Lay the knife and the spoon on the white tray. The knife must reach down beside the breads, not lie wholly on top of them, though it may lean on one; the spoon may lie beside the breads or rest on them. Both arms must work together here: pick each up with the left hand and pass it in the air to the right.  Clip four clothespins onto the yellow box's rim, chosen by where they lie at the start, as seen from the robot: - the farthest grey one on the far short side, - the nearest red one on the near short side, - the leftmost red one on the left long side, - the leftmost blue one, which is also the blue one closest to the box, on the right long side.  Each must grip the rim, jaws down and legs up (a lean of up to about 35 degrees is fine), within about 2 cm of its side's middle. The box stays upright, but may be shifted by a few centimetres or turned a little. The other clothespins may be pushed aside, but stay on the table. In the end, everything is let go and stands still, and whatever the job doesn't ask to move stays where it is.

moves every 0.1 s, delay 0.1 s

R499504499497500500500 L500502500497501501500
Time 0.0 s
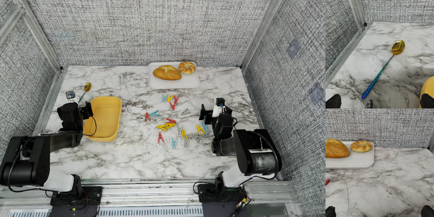C556 R564690387500520598600498501091 L398690387465536587594512533092

R498508497495500501500 L501505501494502501500
R492508493491499501494 L499502509486506503500
R486504490488497502494 L498496518481509505500
R476496487485495503489 L493492529473512505482
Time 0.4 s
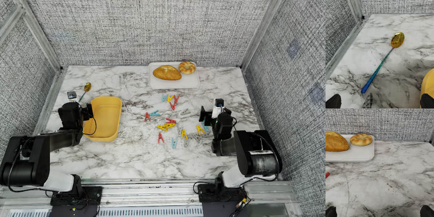C556 R563692386499526597600498502088 L398692387467543584594515529092

R473493486482495504492 L492501531464515505482
R470493485478495503488 L493514529457518502476
R472498482474496502492 L494522524453519500485
R473501478470496499488 L496528517454519496477
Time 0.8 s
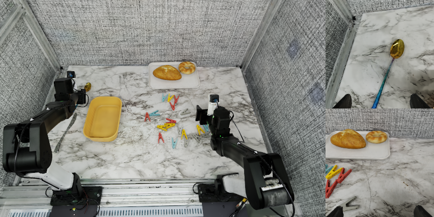C556 R553685383490536593599501511073 L394686403474562574596524513064

R475502475468496497492 L497531512456519494484
R475498474466496495488 L499537505459518491492
R476495473466497494492 L500541501461516490500
R478494476467497492489 L501543497466514489500
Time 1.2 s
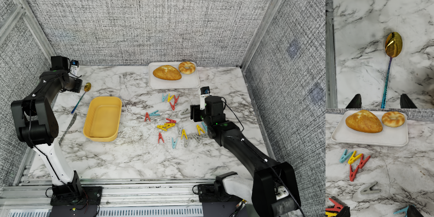C556 R542679379483558580598503518058 L390692415488586550597520489045

R481498477468498490493 L502542495471512489500
R486501480473499491493 L502536491478509491500
R490499484479499492500 L501528492483507492500
R496499488487500494500 L501516492489504495500
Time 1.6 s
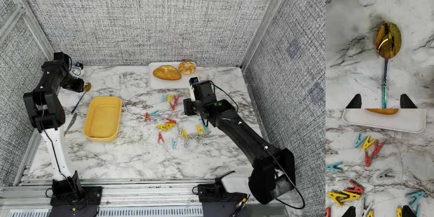C556 R533674377484577562597502523047 L389704419500596529597507476045

R499498493492501496500 L500508496494503496500
R501499495496501497500 L500503494496502497500
R501499497498501498500 L500502496497501498500
R500498499 L499502496497501498500
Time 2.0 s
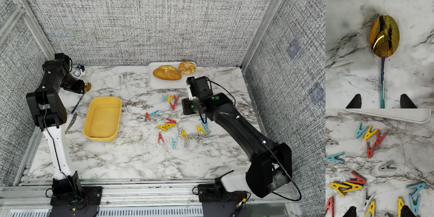C556 R532674375486582555597501524046 L389706418503597524596504474045

R500497500 L500504496497501498500
R500497500 L499504496497501498500
R500497500 L499504497497500498500
R500497500 L499503497
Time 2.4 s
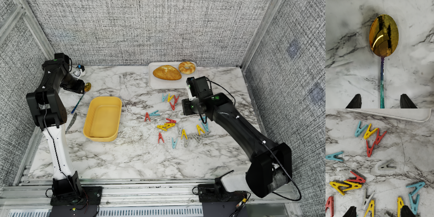C556 R532674375486582555597500524046 L389706418504597523596503473045

R500498501 L500502497
L501500498
hold
hold
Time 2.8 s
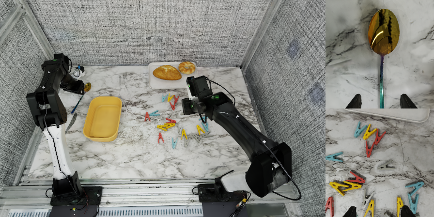C556 R532674375487583555597500523046 L389707417505598521596501473045

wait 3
L501503501500501500500
L502507502498501500500
L503514506497502500500
L504521510497502500500
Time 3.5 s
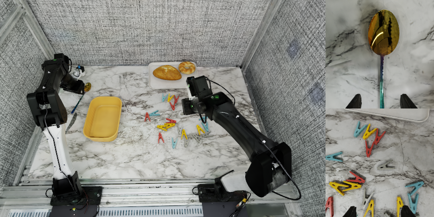C556 R533674375488583555597499523046 L389707417505598521596501473045

L505524507497502500500
L505523505497502500500
L504517502
L503512503
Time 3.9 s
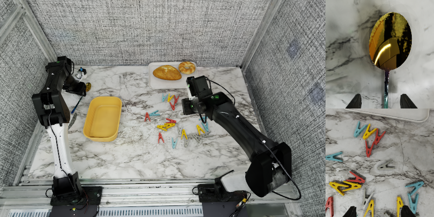C556 R533674375488583555597499523046 L389715420506598517596499472045

L504507501
L504507499
L504506498
L504506498
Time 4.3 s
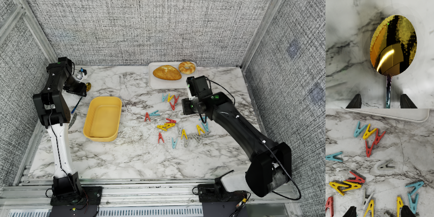C556 R533674375488583555597499523046 L389717421506598518596500472045

L504506498
L504506498
L504506498
L504506498
L504506498
L504506498
L504506498499501500460
L504506498499501500460
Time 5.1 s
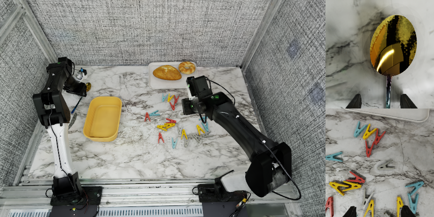C556 R533674375488583555597499523046 L389717421505598519596500472035

L505506496498501500476
L505506496498501500492
L505505496498501500492
L505505496498501500492
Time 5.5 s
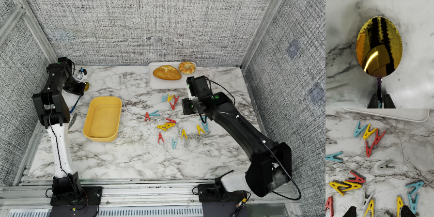C556 R533674375488583555597499523046 L388717421505598519596500472009

R496499500500498500500 L506501495498498499492
R493498500501496499500 L507496494498495499492
R477496501502487496500 L513474491501488499492
R463496502503479494500 L519453487503482498492
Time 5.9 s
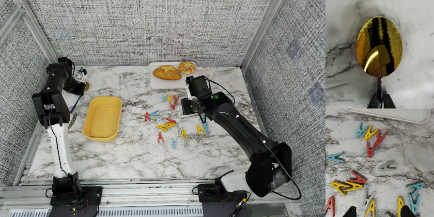C556 R531673375486582555597499525046 L389717421505598520596500474009

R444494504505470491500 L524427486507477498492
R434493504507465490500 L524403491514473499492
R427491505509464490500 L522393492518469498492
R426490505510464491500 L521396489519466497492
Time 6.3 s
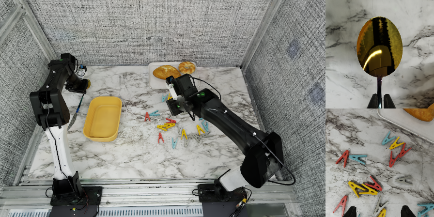C556 R513671375477581554585490552046 L398702416505597523600497491009

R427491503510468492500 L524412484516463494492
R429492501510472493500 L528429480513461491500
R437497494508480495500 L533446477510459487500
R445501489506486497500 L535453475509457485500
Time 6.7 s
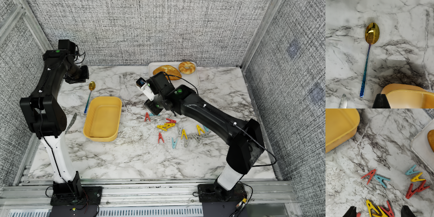C556 R491668375466578552565480573046 L406679413501593537598492517000

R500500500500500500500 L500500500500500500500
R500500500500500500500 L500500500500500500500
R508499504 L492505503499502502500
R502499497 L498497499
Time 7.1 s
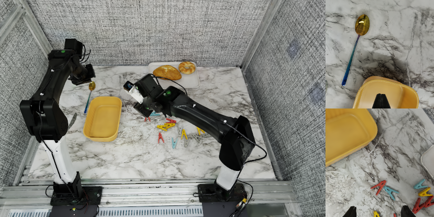C556 R480668373461577550556477579046 L415675409502592538594485531000

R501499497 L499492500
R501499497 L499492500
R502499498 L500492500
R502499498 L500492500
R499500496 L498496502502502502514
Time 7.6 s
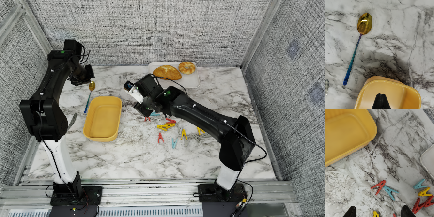C556 R480668373461577550556476579046 L414676409502593537593485532000

R495500495501499499500 L495499503501505504506
R490501492 L485517509498512507514
R487502492 L477535515495520511509
R487503494501500499500 L469555522492525512525
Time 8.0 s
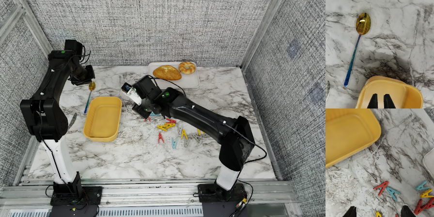C556 R477668370460577550554476580046 L414677410502593536596487526012

R487503496 L462566526491527513518
R490505500501501499500 L465557524493524510519
R493507501 L472542521496521508510
R496507503 L482520516500515505507
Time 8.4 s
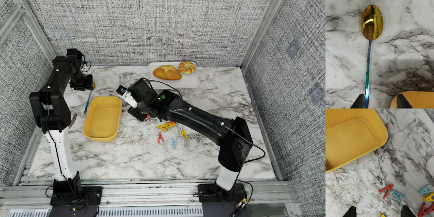C556 R474667367459576550553475581046 L405696414501597524600497508038

R497506504 L488507512502509503500
R497506504 L491501508503505502500
R497506504 L492501507502503502500
R497506504 L492502506
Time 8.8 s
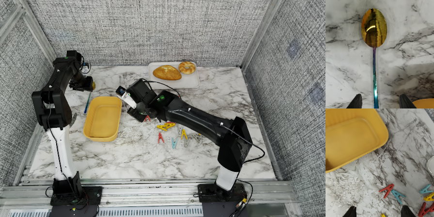C556 R473668367460577550553475581046 L402701417500597523600500497044

R498505504 L492502505
R498501503 L493502505
R499498502 L493503504
R499498501 L494504503
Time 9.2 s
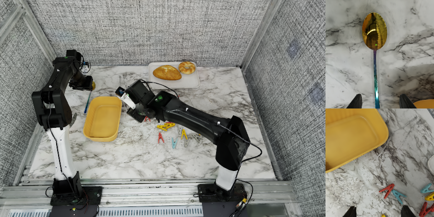C556 R473670368461577550554474580046 L402701418500597524600501496044

L496503501
L498501501
hold
hold
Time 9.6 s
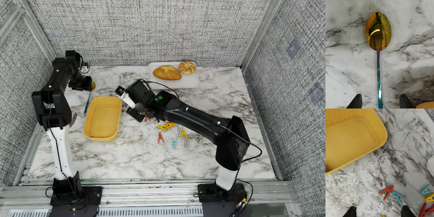C556 R472669368461577551554474580046 L401702418500597523600501495044

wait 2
L500503502
L500507503499499499500
L499518507497499499500
L499529511495498498500
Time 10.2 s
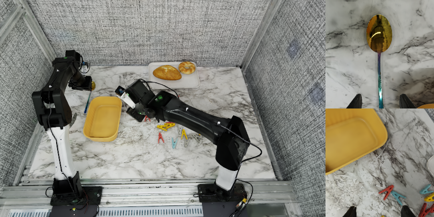C556 R472669368461577551554474580046 L400702418500597524600502495044

L499535508495498498500
L499536504494498498500
L500527499496498498500
L500518501
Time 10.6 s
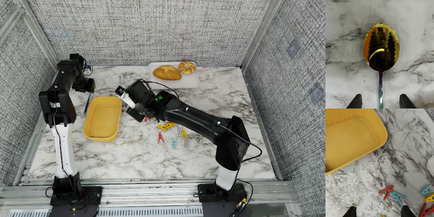C556 R472669368461577551554474580046 L400713423500598520600501495044

L500510499
L500509496498498499500
L500509494497498499500
L500508493497498499500
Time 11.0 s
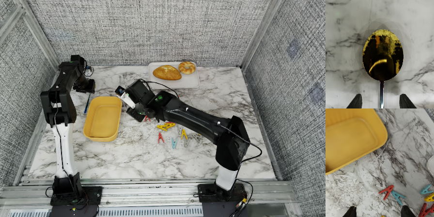C556 R472669368461577551554474580046 L400715424500598522600501495044

L501508493497498499500
L500508493497498499500
L500508493497498499500
L500508493497498499500
L500506494497498499500
L500503497
